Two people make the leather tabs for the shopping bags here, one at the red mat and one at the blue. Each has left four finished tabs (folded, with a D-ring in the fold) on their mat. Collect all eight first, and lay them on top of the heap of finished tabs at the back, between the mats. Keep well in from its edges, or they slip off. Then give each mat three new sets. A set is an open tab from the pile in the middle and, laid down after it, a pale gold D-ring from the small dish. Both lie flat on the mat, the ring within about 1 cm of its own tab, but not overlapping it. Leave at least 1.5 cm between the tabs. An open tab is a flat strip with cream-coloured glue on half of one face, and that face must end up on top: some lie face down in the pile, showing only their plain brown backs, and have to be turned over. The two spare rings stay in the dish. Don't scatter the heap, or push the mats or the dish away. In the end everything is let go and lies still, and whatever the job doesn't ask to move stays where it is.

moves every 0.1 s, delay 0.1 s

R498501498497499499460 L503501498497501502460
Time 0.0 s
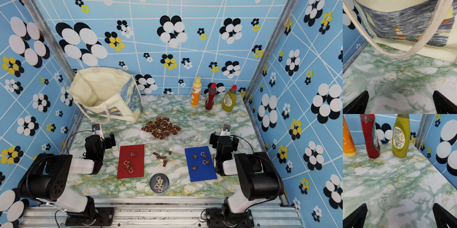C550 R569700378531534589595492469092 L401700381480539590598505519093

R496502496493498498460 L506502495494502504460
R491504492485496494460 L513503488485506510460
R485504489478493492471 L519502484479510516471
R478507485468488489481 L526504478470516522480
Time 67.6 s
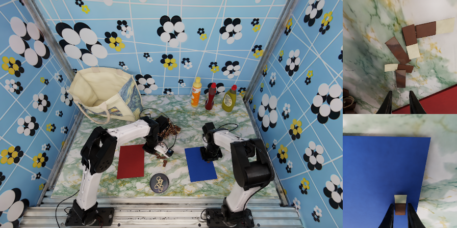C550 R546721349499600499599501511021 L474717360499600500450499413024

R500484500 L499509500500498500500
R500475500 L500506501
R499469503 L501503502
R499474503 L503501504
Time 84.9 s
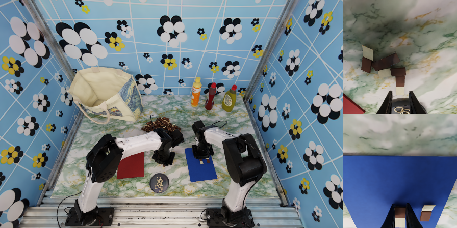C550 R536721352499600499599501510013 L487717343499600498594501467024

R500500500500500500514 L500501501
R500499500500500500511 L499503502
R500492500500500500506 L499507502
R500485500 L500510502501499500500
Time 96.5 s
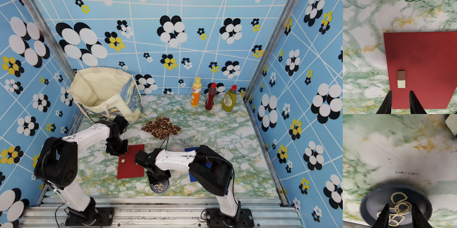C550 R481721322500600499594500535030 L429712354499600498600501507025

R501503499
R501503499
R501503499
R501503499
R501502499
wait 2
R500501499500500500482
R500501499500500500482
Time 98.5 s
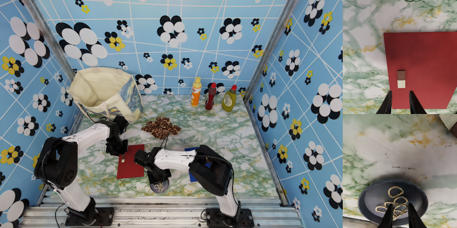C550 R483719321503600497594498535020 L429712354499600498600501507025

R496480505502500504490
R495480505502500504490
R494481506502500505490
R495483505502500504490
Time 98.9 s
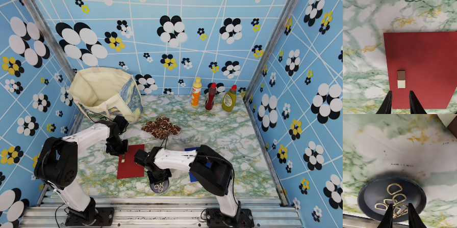C550 R483717321503600497594498535020 L429712354499600498600501507025

R497490503
R500497501
hold
R501502500
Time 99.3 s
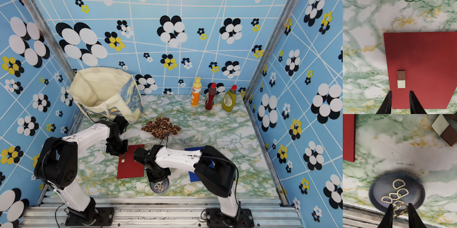C550 R482714322500600499593500535020 L429712354499600498600501507025

hold
hold
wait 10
R506501503 L500500500500500500510
R513501505500502500490 L500500500500500500510
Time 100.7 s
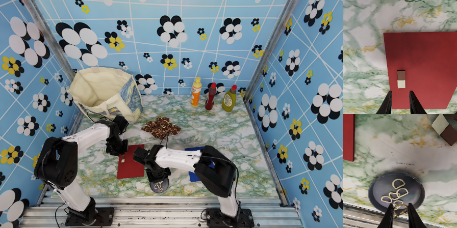C550 R482714322500600499593500536019 L429712354499600498600501507027

R532501510500504500490 L508501495500498500506
R547499513500505500490 L515501491500497500500
R563494518501506501490 L534501480500494500500
R569492523502506503490 L550502470499491500500
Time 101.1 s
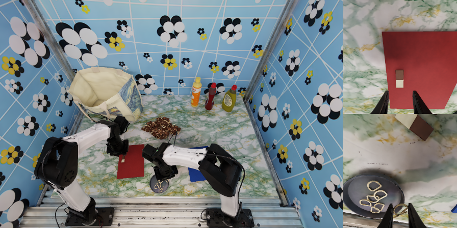C550 R493715325502600497595499530019 L431712354499600498600501509034

R577495524502506502490 L565503459499486500500
R581497525502506502490 L571503453500481500500
R579498524501504501490 L573503451500478500500
R577499523501503501490 L573504453499476501500
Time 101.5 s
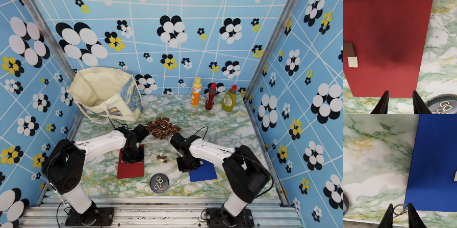C550 R520714334501600498599500516019 L454712341500600499599500513034

R566502519501500501490 L565505462499476501500
R558505514501499501490 L556506467499477501500
R538509508501496501490 L533508475499481502500
R524512506501495501490 L519510483499485502500
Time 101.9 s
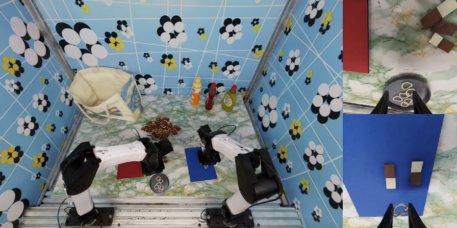C550 R543715341500600498600500507019 L476713329501600500596499528034

R510514502501495500490 L506510490499490502500
R504515500500496500490 L502509495499493502500
R502515498 L500506496499496502500
R501512498 L499505495
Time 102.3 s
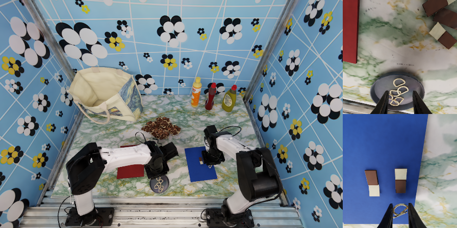C550 R547718342500600499599500510019 L479715327501600499593500538034

R501509498 L499504495
R501508498 L499503496
R501507497 L499503496
R501506496 L499503496
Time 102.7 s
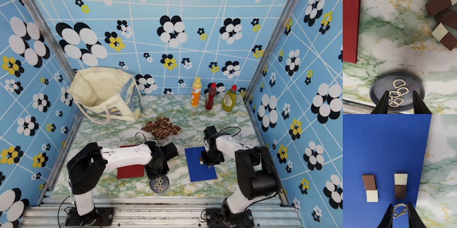C550 R547720343499600500599501511019 L479716327500600499592500539034

R501505495 L499502496
R501504495 L499501497
R501503495
R501502497
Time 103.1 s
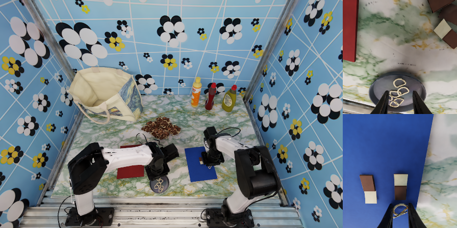C550 R547721342500600499599500511019 L479716326500600499592501539034

hold
hold
hold
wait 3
R500499500500500500514 L500501500500493500500
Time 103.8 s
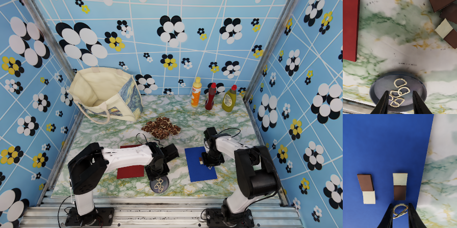C550 R547721342500600499599500511019 L479716326499600498592502539034

R500499500500500500505 L500501500500486500500
R500492500 L500505499500480500500
R500484500 L500508499501476500500
R500476501 L500513499501482500500
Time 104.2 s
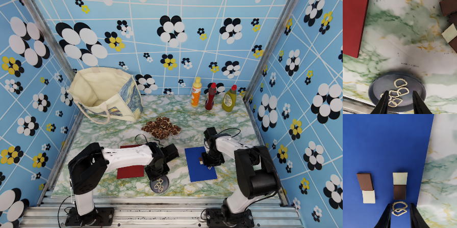C550 R547721341500600498599500511025 L479717325499600498586502550034

R499467505 L500517500501488500500
R499470507503500501500 L500516501501494499500
R499477505 L501513502501497499500
R500487501 L501508502
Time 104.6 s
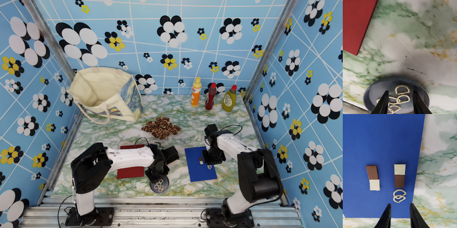C550 R547715342500600498599500511024 L479721325498600498580503560034

R499490502 L502505502
R499491504 L500504502
R499491506504500500500 L500504501
R498491507504500500500 L499504501
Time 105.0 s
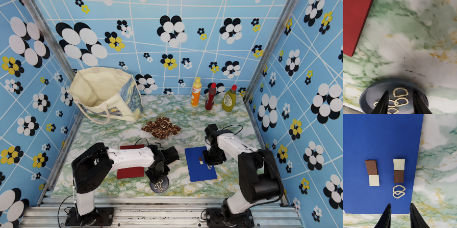C550 R548714340500600496599500511024 L479721325499600498580502561034

R498491507504500501500 L499504501
R498492506503500501500 L499503501
R498494505
R499497502
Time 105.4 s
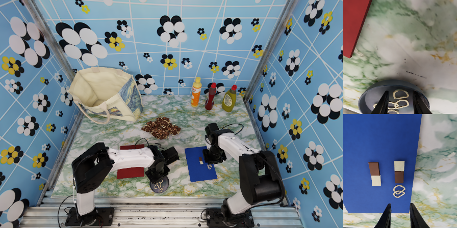C550 R547712342500600498599500511024 L479722325499600498579502561034

hold
hold
hold
hold
L500500500500500500477
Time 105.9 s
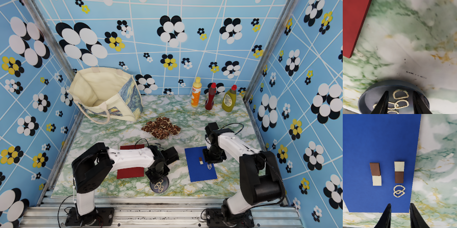C550 R547712342500600499599500511024 L479722325499600498579502561034

L500500500500500500477
L498500499500500501487
L497500498500500501492
L497500499500500501492
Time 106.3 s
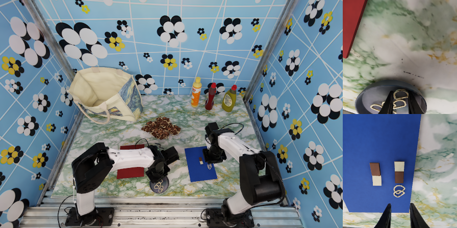C550 R547712342500600499599500511024 L480722325500600499579500561020

L497500499500500501492
L497493498
L498485498
L498478498
L499471498
L503472500
L507474502502500496490
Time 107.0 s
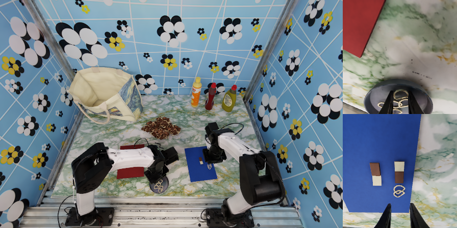C550 R547712342500600499599500511024 L477721324496600497579505561020

L507479502502500496490
L508483502501500496490
L509483503502500496490
L509484503502500496490
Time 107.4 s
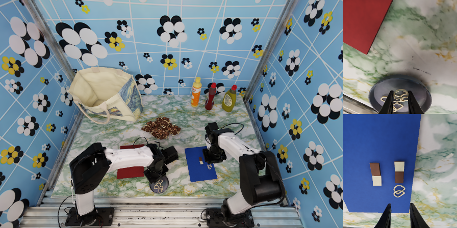C550 R547712342500600499599500511024 L477719324495600497579505561020

L509485503502500496490
L505490501
L502496500
hold
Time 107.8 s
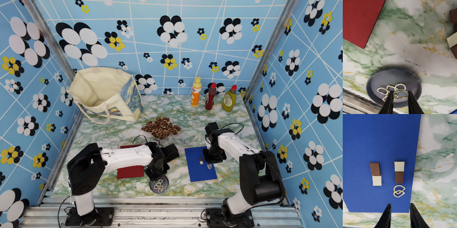C550 R547712342500600499599500511024 L479715325499600499579501562020

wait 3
L501500500
L501499500
R495500498 L495498502500503500490
R489500495 L488497504500505500490
R475501488500502500500 L470497510500511500490
R463502481 L452499516499516500490
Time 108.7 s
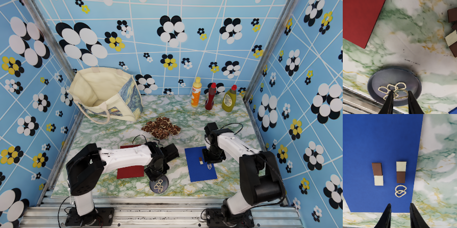C550 R546711342500600499599501511024 L478714325499600499580501559020

R449504472500504500500 L433502524499522501490
R442506465498507499500 L427503528499528500490
R434507461498510499500 L426503527500533499490
R430508460498513499500 L426503528500536498490
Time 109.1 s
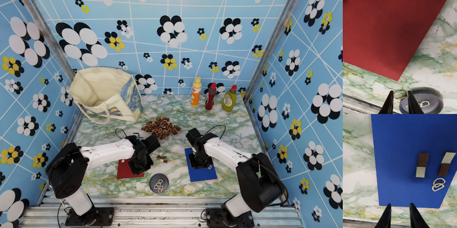C550 R527711334499600500599501516024 L457713333498600498588503548020

R428508462498514499500 L435507525500536498490
R427507465499515499500 L443511522500534498490
R431507469500515499500 L462516514500529499490
R437507471500514499500 L475518509501523498490
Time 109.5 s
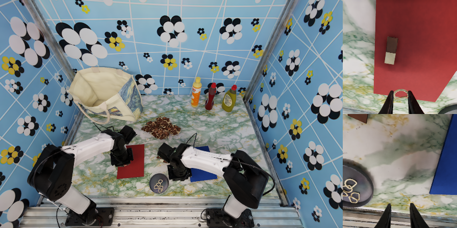C550 R502711321499600499599501512024 L435714341498600497597503524020

R450509476499513499500 L490518506501516498490
R462510480499512498500 L495518505501510498490
R479512486499509497500 L499517504501506498490
R489514491499507497500 L499517502500504499490
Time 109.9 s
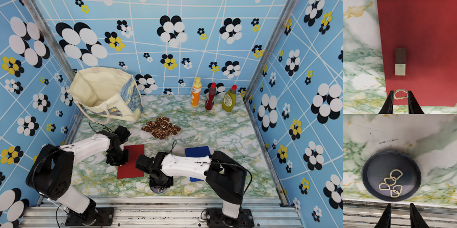C550 R483712313497600500600503504024 L431716343498600498599502510020

R499514495499505496500 L498515501
R501513498499503497500 L498514500
R500511498 L498512499
R500509498 L498512499
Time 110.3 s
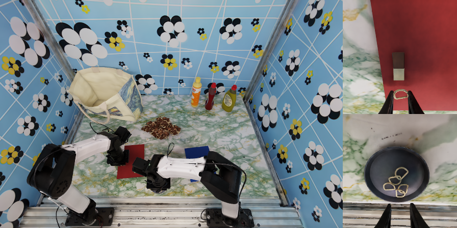C550 R482713312498600499600502500024 L431718343499600499600501508020

R501509498 L498511499
R501509498 L497511499
R501510498 L497510498
R501508498 L497510498
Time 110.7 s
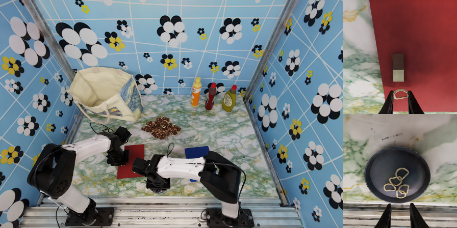C550 R482714312499600499600501499024 L431719344499600499600501508020

R501505498 L498508498
R501502499 L499505500
R502501499 L500502501
R502501500
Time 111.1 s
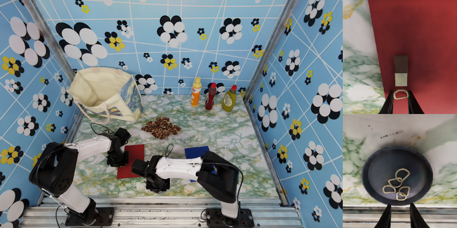C550 R481716312500600499600500499024 L430721343498600498600502507020

R502501500
R502501500
R502501500
R502501500
R502501500
R502501500
R502501500
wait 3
R501501499503494498500 L500499500500499500514
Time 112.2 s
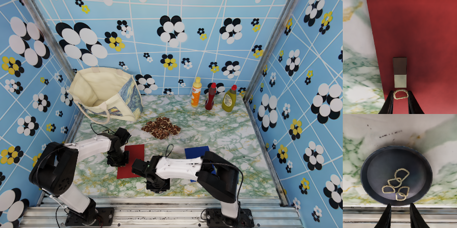C550 R482716312500600499600500499024 L430721343499600499600501507020

R500501499506488496500 L500499500500499500508
R500504498509480493500 L500492500500500500505
R500508499511475491500 L500484500
R500508502509480493500 L500476500
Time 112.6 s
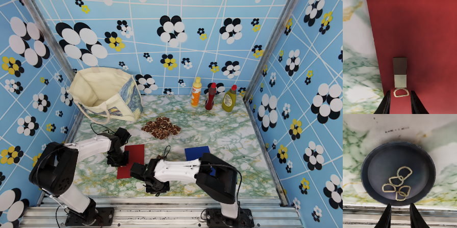C550 R482717310503600503599496510024 L430721343499600498600502507028

R500506506507487496500 L501468502
R499502507505494499500 L502470504
R499501507504496499500 L501476502
R499501506503498499500 L500485499
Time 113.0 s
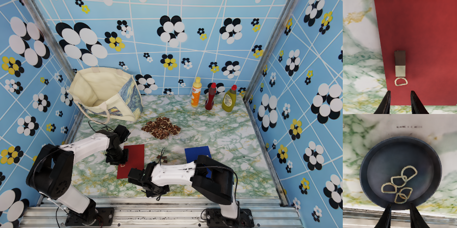C550 R482719310507599508597491522024 L430715343499600498600502507028

R500502505503498499500 L500489499
R499502504 L501489502
R500502505 L501489503
R500502504 L502489504
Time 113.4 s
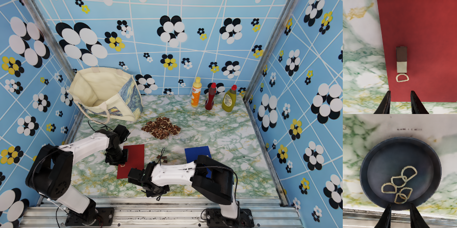C550 R482719310507599509597491523024 L430715342498600496600502507028

R500502503 L502490504
R500504502 L501494503
R500506502 L500498501
R500508502
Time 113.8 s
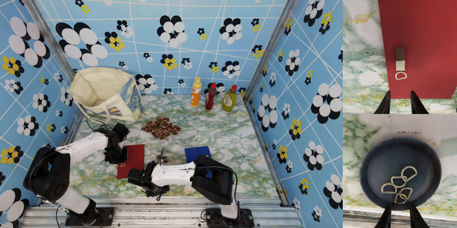C550 R482719311507599511597490524024 L430712343499600499600501507028

R500510502
R501510502
R502510502
R502510502
R502510501
R502510501
R502510501
R502510501
R502510501
R501500501
R501490501
R500481500
R499472500
R498474499
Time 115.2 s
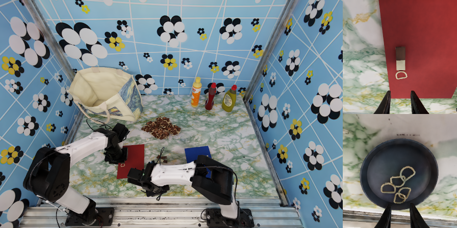C550 R482718311508599512596489525024 L430712343499600498600501507028

R499479498
R501484497
R500486496
R498486497499501503500
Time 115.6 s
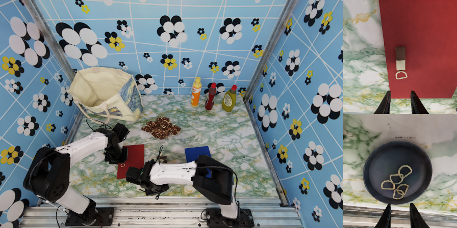C550 R482715312510599512596487525024 L430712343499600498600501507028

R497486498499501504500
R496488498499501504500
R497493498499501503500
R498499497
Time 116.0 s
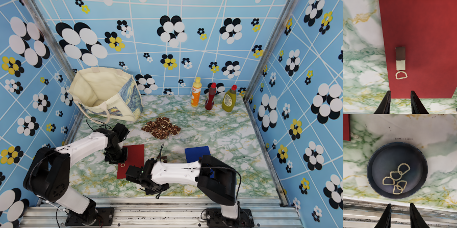C550 R482712312508599513596489525024 L430712343499600498600501507028

R500503497
R500503498
R500502498
R500502499
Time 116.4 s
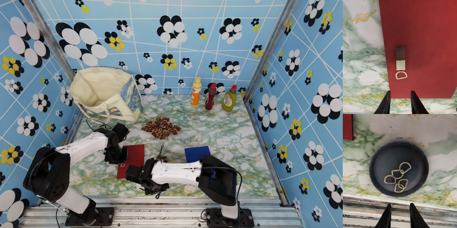C550 R482711311507599512597490524024 L430712343499600498600501507028

R500502500
R500502500
hold
R500502500
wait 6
R501502500
R501502500
R500502501499505500511
R500503502499509501511
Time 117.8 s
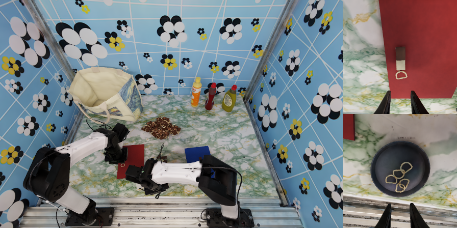C550 R481711311507599511597491524027 L430712343499600498600501507028

R497505505497522503506
R495506508496532505500
R492507511495543507500
R489505514495550508500
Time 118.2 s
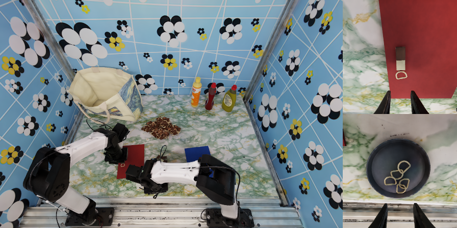C550 R481713311507599508600493505034 L430712343499600498600501507028

R487502514495549508500
R486502512495546508500
R489502509496535506500
R492502507497526504500
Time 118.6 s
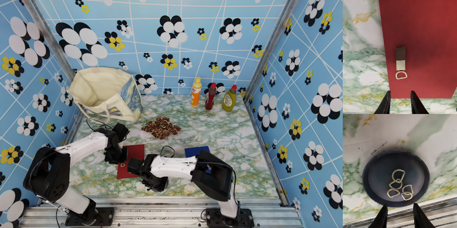C550 R479715314503600501592498462034 L430712343499600498600501507028

R494500506498516503500
R495499506499509502500
R496498506499506502500
R496498506500504502500
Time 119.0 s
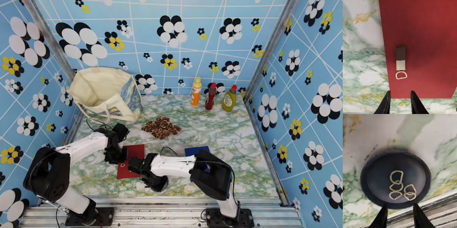C550 R478716315501600499586498448034 L430712343499600498600501507028

R497498506500503501500
R497498506
R498498505
R500499503
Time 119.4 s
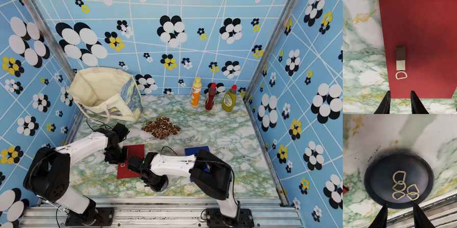C550 R477716316500600499584500446034 L430712343499600498600501507028

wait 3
R501502499500499500500
R501503499500498500500
R501507499500497500500
R501512500500497500500
R501515500500497500500
